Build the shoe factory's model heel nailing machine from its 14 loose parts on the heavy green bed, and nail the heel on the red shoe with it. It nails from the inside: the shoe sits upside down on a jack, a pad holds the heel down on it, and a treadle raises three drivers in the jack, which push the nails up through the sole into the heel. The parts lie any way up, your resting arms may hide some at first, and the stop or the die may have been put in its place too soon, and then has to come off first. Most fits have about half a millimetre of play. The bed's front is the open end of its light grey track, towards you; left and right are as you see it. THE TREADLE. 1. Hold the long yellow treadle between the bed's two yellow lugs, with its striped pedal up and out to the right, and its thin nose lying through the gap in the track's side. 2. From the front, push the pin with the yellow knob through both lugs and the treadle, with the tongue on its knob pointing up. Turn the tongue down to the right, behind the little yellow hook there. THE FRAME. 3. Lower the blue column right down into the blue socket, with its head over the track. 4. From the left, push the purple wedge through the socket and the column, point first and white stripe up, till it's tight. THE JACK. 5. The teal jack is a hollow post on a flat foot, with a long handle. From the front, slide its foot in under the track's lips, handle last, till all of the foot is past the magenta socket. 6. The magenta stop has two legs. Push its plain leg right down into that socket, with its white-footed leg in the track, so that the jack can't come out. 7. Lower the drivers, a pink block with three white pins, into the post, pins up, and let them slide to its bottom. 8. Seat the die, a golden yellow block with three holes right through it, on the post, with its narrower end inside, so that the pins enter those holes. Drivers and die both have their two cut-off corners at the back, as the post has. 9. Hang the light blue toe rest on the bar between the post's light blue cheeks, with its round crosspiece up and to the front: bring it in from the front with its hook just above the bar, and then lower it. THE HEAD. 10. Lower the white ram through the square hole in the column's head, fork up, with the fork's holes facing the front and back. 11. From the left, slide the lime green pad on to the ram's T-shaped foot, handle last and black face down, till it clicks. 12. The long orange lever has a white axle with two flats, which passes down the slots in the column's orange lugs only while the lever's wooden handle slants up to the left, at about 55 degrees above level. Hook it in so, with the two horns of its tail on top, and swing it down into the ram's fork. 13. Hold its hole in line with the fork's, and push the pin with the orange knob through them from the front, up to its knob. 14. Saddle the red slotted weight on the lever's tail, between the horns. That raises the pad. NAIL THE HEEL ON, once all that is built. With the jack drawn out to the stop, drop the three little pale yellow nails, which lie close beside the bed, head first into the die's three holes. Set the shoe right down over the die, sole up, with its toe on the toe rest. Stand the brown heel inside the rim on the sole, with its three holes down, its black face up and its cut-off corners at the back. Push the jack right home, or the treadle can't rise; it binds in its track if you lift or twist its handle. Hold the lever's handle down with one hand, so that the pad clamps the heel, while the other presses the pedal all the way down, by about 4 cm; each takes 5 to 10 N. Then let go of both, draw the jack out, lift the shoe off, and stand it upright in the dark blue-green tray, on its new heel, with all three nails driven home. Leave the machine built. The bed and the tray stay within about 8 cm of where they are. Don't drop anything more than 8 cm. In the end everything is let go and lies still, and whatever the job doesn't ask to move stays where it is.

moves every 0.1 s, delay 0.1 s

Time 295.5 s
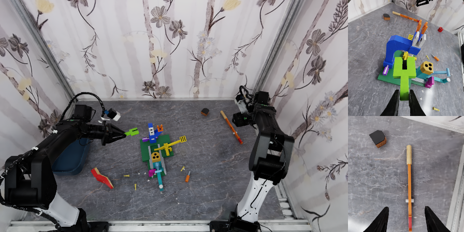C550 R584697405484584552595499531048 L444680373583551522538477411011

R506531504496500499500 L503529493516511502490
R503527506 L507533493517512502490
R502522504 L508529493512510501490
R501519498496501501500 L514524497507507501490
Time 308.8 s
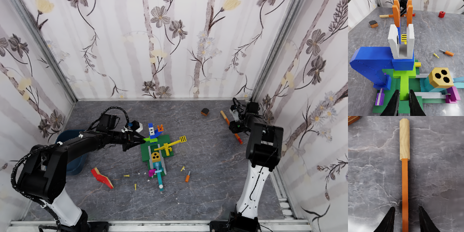C550 R584722412484586549595500531030 L464693375584550521523502403011

L503497500
L504497500
L504496501
R500499500500499501469 L503496501
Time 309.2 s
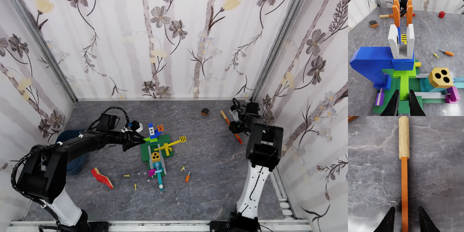C550 R584722411485586548595500531030 L464693375584550521523502403011

R500499500500499501469 L504497500
R500499500500499501488 L504497500
R500499500500499500493 L504497500
R500499500500499500493 L504497500
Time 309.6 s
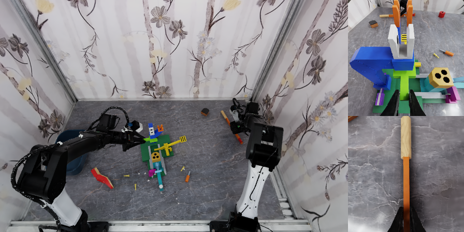C550 R584723411485586548595500531007 L464693375584550521523502403011

R500499500500500501493 L503497501
L503497501
L503497501
L504497500
L504497500
L503497501
L504497500
L503497500
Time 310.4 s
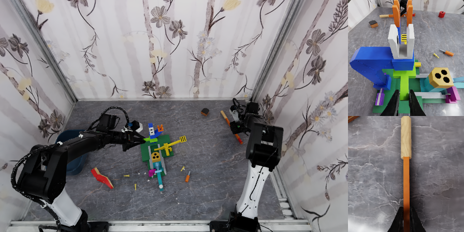C550 R584723411484586548595500531007 L464693375584550521523502403011

L503496501
L501499501501501499490
L498501501500499500490
L498501501500499500516
L498501501500500500516
L498501501500500500513
L495502502
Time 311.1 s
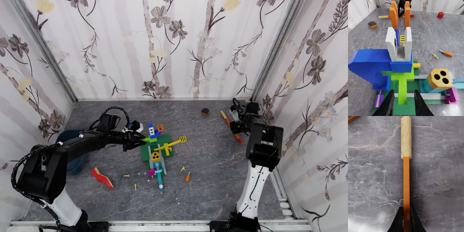C550 R584722411484586548595501531007 L465693375585550520522502402025

L494502502
L494503502
R500491501 L489493500
R500482501 L484484496
R499466500 L476468493498498501500
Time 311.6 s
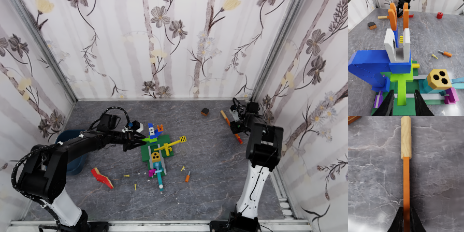C550 R584722411484586548595501531007 L465693375585550519522501402025

R497454498501499500493 L470454488498496501500
R487440495503496501493 L479447484493491501500
R478427494505493502493 L490450479487487502500
R470428493506491502493 L499466479483484502500
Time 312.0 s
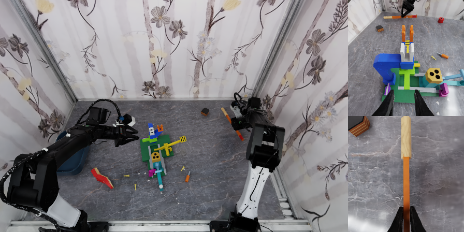C550 R583713411483587547595502532007 L458679374583550524527501404025

R464436492506489503493 L502479484482482503500
R463449488505488504493 L503488489482481503500
R463457486504488504493 L502489494484479502500
R464457486505488504493 L502485498487478501500
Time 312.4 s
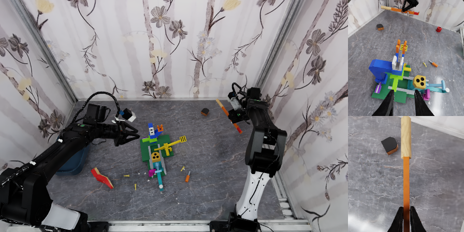C550 R574697411475583550591503541007 L461671369581553526538487408025

R463454487507488504493 L502482499489478500500
R461451486508487504493 L503480500490478498500
R461451485509486505493 L504480502491478497500
R461453484509486505493 L504479504493478496500
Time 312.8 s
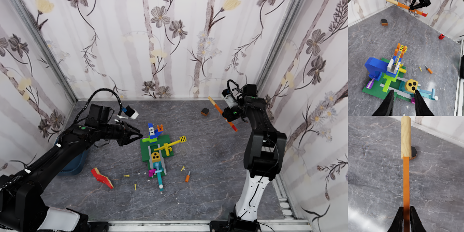C550 R564688408466580549586505551007 L464668366577556530551475418025

R461455483509486505493 L504476506495478494505
R460456481509486505493 L504473507496478493505
R460458480509485506493 L504471508497478492500
R460459477509485506493 L505471508497479491500
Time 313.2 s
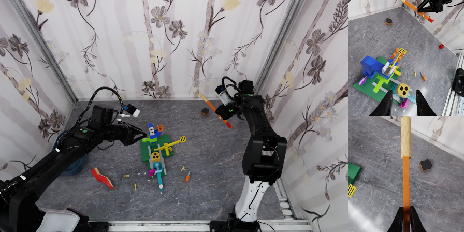C550 R553678405456575549579506561007 L468665365574556536561465429030

R460461475508485506493 L505469508498479489500
R461464474508485506493 L505468508498479489500
R461466471507484506493 L505466508499479487500
R462468470507484507493 L505466509499479487500
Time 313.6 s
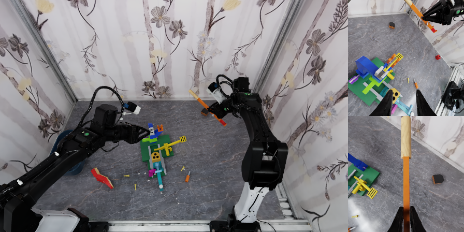C550 R542668400446569548569505572007 L472660364573554542567455442030

R462470468506484507493 L505465509499480486500
R463470466507484507493 L505465509499481485500
R463472464507484507493 L505463509499481484500
R465473463506484507493 L504462509500481483500
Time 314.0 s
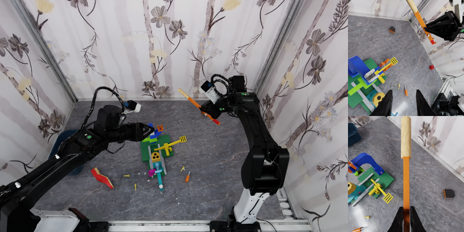C550 R531660394435563543558504582007 L476656364572550548569444455030

R466474463506484508493 L506458509500481481500
R467474462506484508493 L508456509499481479500
R474480467505487507493 L505459509501483482500
R476480468505487506493 L509458511500483480500
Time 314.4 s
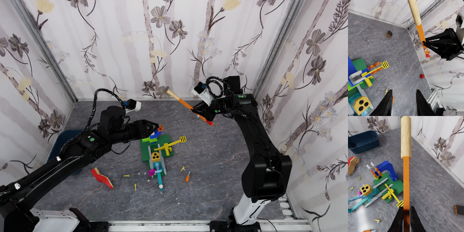C550 R521653386426556537545502589007 L481651364572544554565432467030

R477482468505487506493 L512459512498482478500
R482487474504490505493 L518463518498484478500
R489491479502493504493 L519471523499485481500
R495494487502496503493 L515479525499487485500
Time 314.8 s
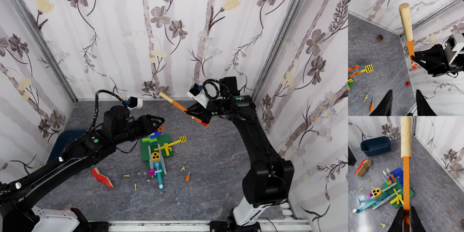C550 R515649380420551531536500593007 L488644364574534558556420477030

R497496490501497502493 L510481521501488488500
R498497491 L506480519503490491500
R498497491 L504480517504492493500
R499497492 L502482517505493494500
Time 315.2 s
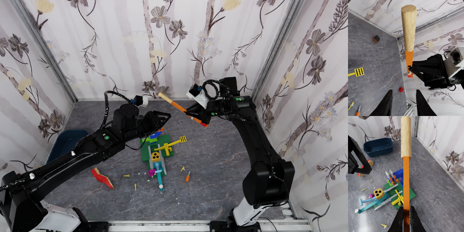C550 R514649379419550530534500594007 L494644369573532561551416483030

R499497494 L501486515505494495500
R499498497 L501487514505494496500
L501486514505494496500
L502485514505494496500
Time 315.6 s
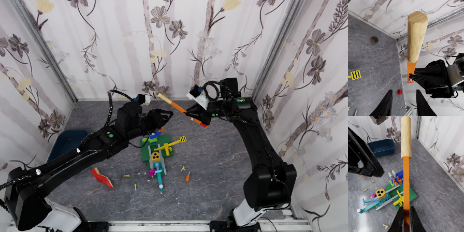C550 R514648377418549529533500594007 L496644371573531561550415484030

L500485512505494496500
L498485510505494496500
L496485508504494497500
L495484508504494497500
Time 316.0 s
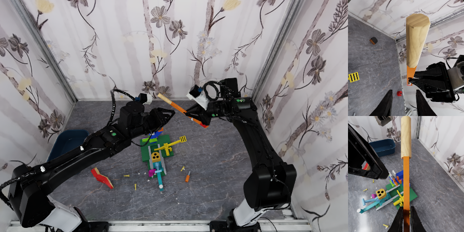C550 R514648377418549529533500594007 L497644373573530562550415484030

L495485508504494497500
L495487507504494497500
L496490506503495498500
L497492504503497498500
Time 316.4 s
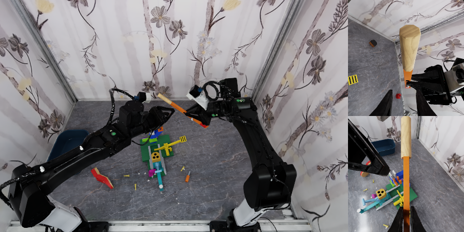C550 R514648377418549529533500594007 L497642374571528564549414484030

L498493502502498498500
L499495501
L499497500
hold
